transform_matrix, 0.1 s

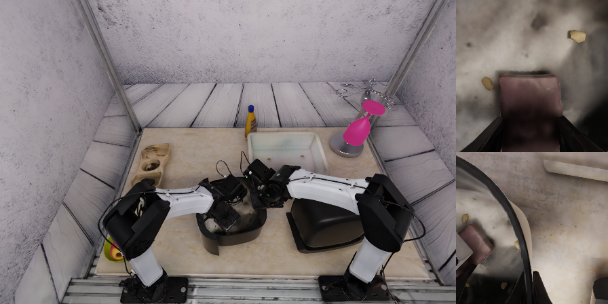R 263 -44 94, 29 12 -95, 18 -98 -7, 3. L 239 84 32, 23 -14 -96, -69 -72 -6, 53. Camera -176 53 880, 65 2 -76, 0 -100 -3
right matrix: 0.939 0.179 0.293 0.263 0.149 -0.981 0.122 -0.044 0.309 -0.071 -0.948 0.094; gripper: 0.003
left matrix: 0.689 -0.689 0.227 0.239 -0.678 -0.723 -0.136 0.084 0.258 -0.061 -0.964 0.032; gripper: 0.053

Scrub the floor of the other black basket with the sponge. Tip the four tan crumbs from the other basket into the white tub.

right matrix: 0.938 0.180 0.296 0.264 0.147 -0.980 0.130 -0.042 0.314 -0.079 -0.946 0.095; gripper: 0.000
left matrix: 0.686 -0.688 0.238 0.256 -0.671 -0.724 -0.160 0.077 0.282 -0.049 -0.958 0.024; gripper: 0.012
